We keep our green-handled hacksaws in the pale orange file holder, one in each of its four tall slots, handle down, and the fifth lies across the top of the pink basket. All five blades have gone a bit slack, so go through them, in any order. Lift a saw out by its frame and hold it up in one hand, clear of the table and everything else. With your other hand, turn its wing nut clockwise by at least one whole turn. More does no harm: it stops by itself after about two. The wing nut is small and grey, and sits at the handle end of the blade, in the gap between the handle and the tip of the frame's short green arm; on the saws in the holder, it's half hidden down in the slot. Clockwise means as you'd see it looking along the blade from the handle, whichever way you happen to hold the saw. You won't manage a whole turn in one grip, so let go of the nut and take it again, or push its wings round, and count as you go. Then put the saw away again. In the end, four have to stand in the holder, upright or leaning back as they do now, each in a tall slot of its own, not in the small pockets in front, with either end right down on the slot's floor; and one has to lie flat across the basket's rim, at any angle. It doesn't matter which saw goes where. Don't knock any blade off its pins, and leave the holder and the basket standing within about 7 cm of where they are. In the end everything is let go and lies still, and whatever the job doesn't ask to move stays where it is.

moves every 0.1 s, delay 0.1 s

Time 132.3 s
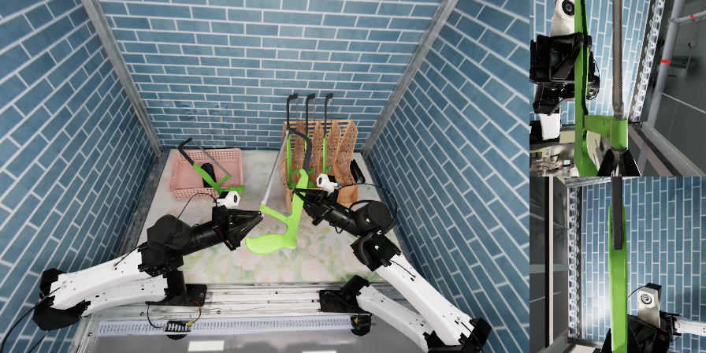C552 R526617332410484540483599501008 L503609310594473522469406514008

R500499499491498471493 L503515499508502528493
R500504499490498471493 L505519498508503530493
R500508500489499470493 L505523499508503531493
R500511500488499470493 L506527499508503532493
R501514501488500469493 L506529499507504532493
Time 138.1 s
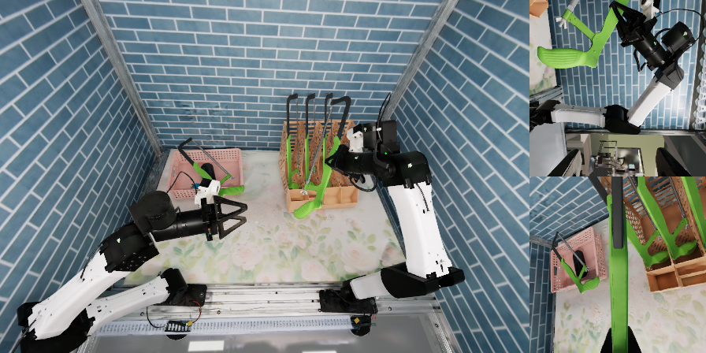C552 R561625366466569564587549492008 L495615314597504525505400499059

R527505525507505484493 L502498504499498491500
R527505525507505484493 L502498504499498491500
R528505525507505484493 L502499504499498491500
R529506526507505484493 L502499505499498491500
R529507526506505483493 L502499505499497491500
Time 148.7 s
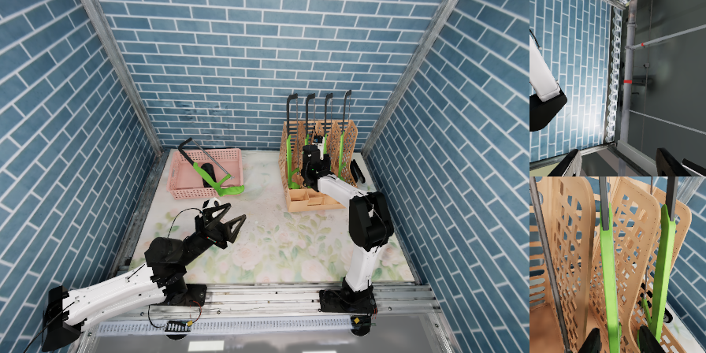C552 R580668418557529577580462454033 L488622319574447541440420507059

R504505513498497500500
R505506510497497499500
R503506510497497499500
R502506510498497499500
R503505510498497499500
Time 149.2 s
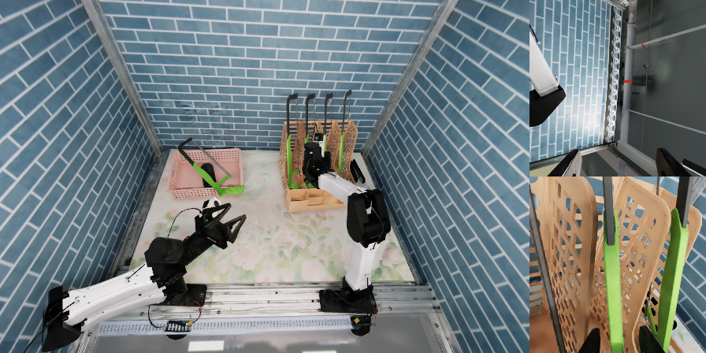C552 R583669422557530577581462455033 L488622319574447541440420507059

R502505508498497500500
R501503507498497500493
R499502505499498500493
R498502503498498500495
R498504502498498499500
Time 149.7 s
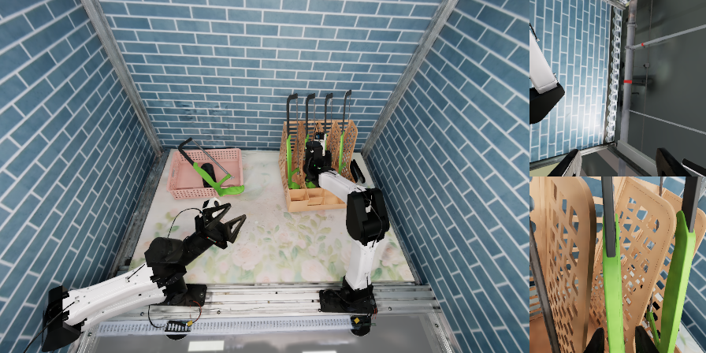C552 R584669423557530577581462455026 L488622319574447541440420507059

R498504502498498499500
R498505502498498499500
R498504502498498500494
R499503501498498500494
hold
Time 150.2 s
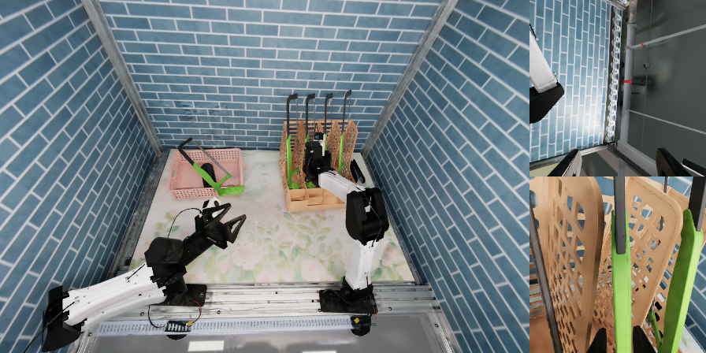C552 R583670424556531577581462456022 L488622319574447541440420507059

hold
hold
hold
R501499499500500500480
R500498500501500500480
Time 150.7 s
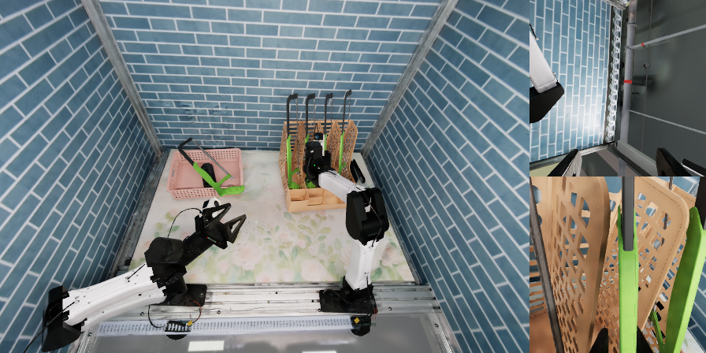C552 R584671423556531576581460456008 L488622319574447541440420507059

R498499500501499500493
R498499500501499500493
R498499500501499500493
R498499500
R498499500
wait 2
R500493500500496503493 L503501500501500499500
R501487499500492506493 L506503500502499499500
R502475497499485510493 L510503500503498498500
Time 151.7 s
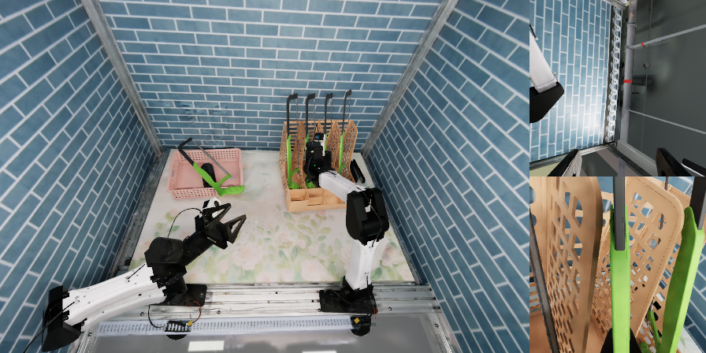C552 R584670423556531577581461457008 L489622319575447541440420507059

R502464496499480514493 L511502501504497497500
R501452492500481513493 L506497501504496496500
R498443490501485510493 L501492501504496495500
R496434488503489508493 L498489500504496495500
R497434491507493506493 L497490501503496495500
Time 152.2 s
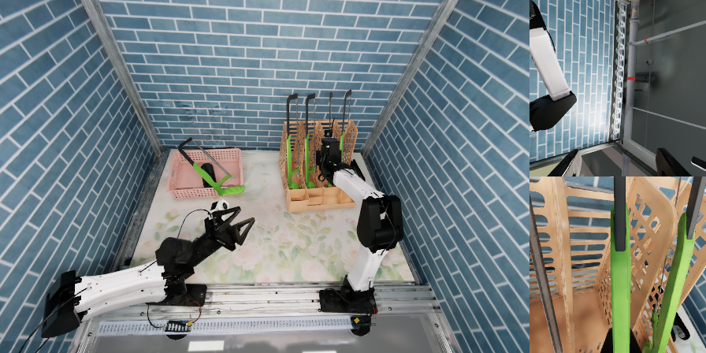C552 R586666421534546582593470479008 L494624318575446539440420505059

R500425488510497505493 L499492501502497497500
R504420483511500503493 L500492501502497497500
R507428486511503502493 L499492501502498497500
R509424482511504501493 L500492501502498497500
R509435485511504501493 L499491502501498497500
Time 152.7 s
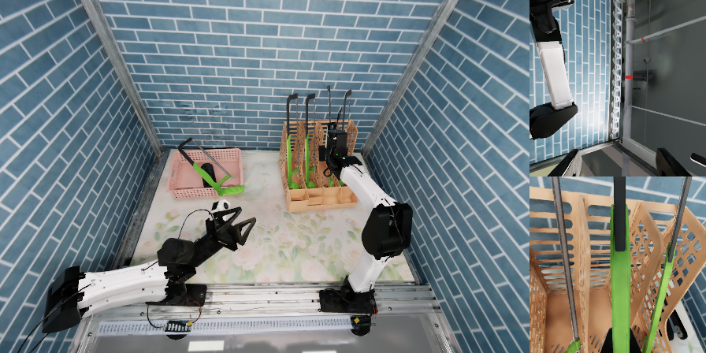C552 R584654417526548584595473485008 L495624318574445539440420503059

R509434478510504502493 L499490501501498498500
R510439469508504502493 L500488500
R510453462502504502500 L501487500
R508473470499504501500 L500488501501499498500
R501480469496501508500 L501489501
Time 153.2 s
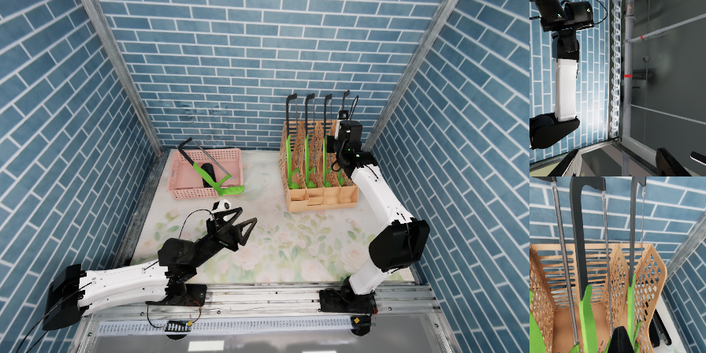C552 R585634410525538589596477483000 L496623317574445538439421503059

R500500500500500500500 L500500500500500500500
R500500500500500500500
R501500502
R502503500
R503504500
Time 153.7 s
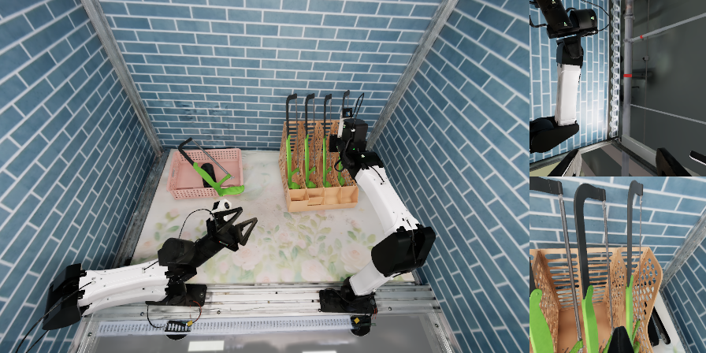C552 R584631408523538590596479484000 L496623317574444538439421503059

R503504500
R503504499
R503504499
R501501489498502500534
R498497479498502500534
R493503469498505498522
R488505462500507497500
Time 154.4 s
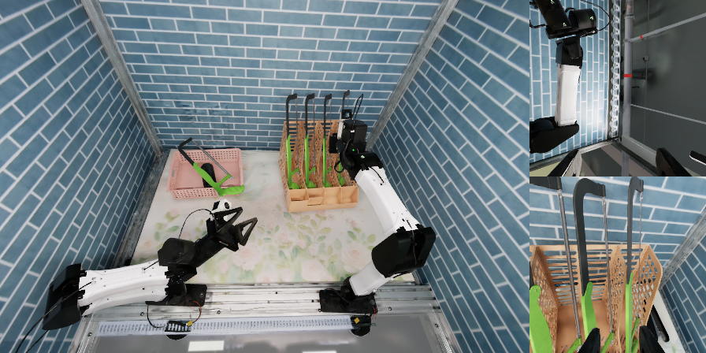C552 R583632405524539589596477484033 L496623317574444538439421503059

R490516475501510496500
R497525493502512495500
R502531509503514495500
R501535515503514495500
R498537517503513495500
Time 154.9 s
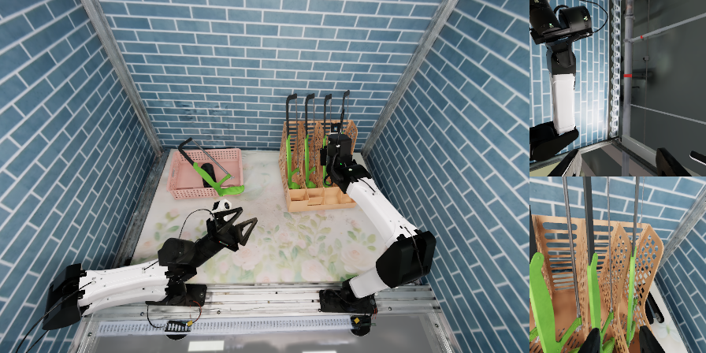C552 R579642400533539586593470477033 L496623317574445538439421503059

R498535516504513495500
R499531515505513495500
R499525513506512496500
R499521511505511496500
R500516508505509497500
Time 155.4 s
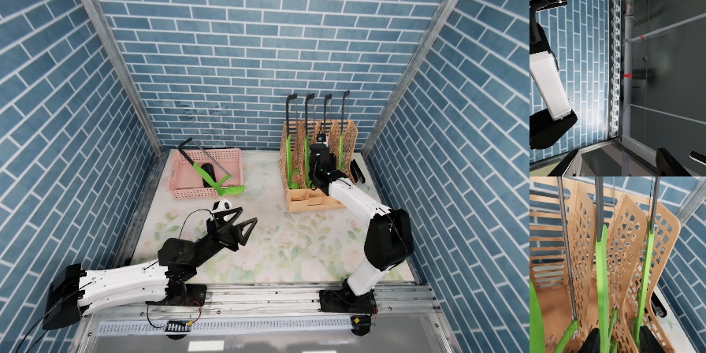C552 R577660407547536581586462467033 L496623317574445538439421503059

R500511506504508498500
R500510504504507499500
R500509503503506499500
R499509503502505499500
R499509502502505499500
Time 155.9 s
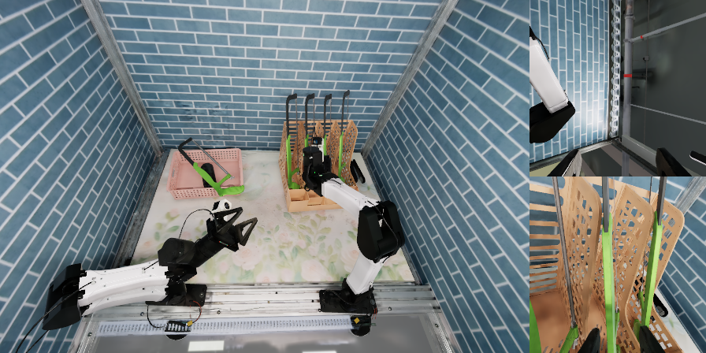C552 R577664409552532579583461461033 L496623317574445538439421503059

R499510502501505499500
R498510502501504499500
R498509502501504499500
R499505501501503499500
R499503500501503500500
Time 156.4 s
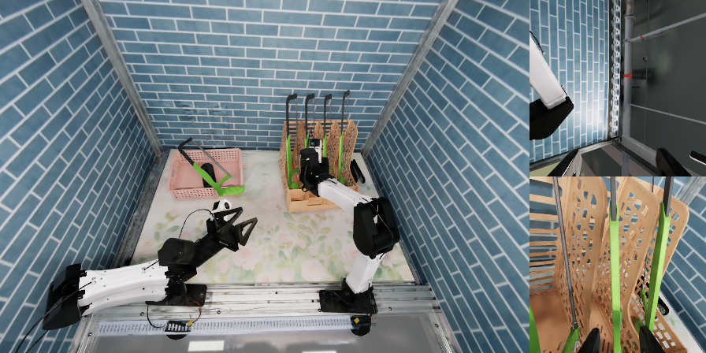C552 R576667410555531577581459459033 L496623317574445538439421503059

hold
hold
hold
hold
hold
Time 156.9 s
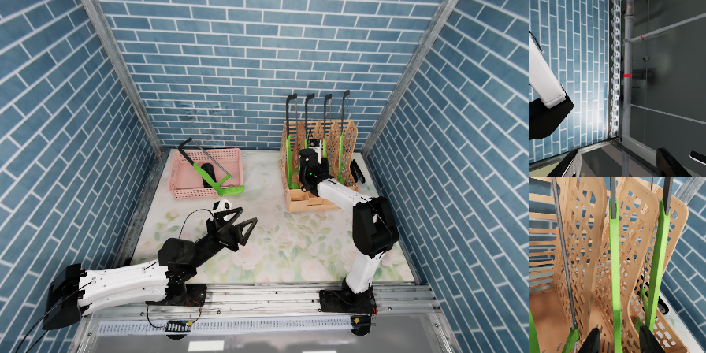C552 R576668410556531577581460457033 L496623317574445538439421503059

hold
hold
R500498500
R500498500
hold
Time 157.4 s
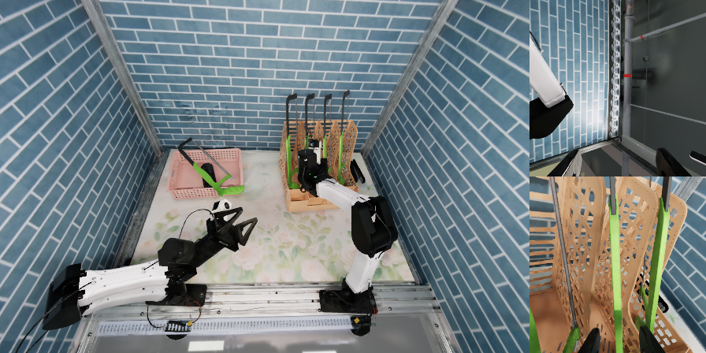C552 R576668410557530576580460456033 L496623317574445538439421503059

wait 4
R506502510
R510504518
R513506523499498500500
R512507517
R511504515
